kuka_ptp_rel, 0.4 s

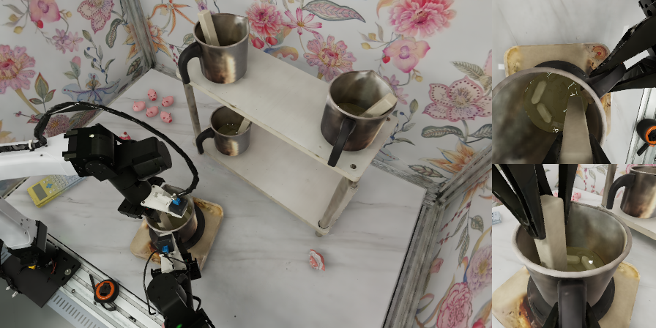R joints 68 70 15 35 23 7, 188 -20 126, 68 67 -31, 70 -71 1, 18. L joints -46 94 87 -70 11 34, 215 37 179, 2 -29 -96, -99 -15 3, 23. Camera 51 -301 880, 47 28 -84, 51 -86 0

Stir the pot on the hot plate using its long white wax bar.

R: PTP_REL {A1 0.05, A2 0.10, A3 -0.15, A4 0.47, A5 0.00, A6 -0.13}
R: GRIP(0.0)
L: PTP_REL {A1 1.34, A2 8.67, A3 10.49, A4 -1.25, A5 -3.67, A6 -12.62}
L: GRIP(0.0)
